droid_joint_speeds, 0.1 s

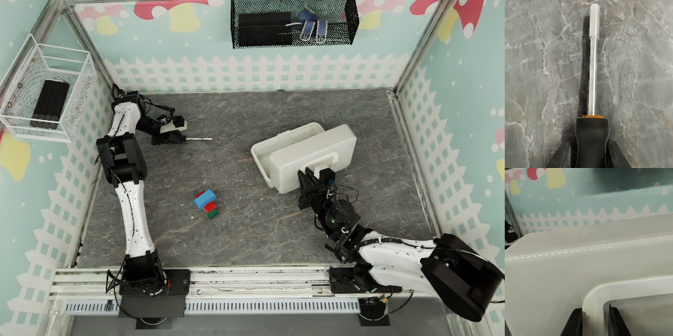R joints 46 60 5 54 24 9, 262 -132 177, 93 37 -2, 36 -92 -13, 19. L joints 11 152 134 -72 39 104, 511 296 17, 11 -62 -78, -99 -1 -13, 26. Camera -165 4 948, 50 1 -86, -1 -100 -2

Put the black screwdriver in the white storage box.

[0.00, 0.00, 0.00, 0.00, 0.00, 0.00, 1.00, -0.01, -0.09, -0.03, -0.04, -0.01, -0.01, 1.00]
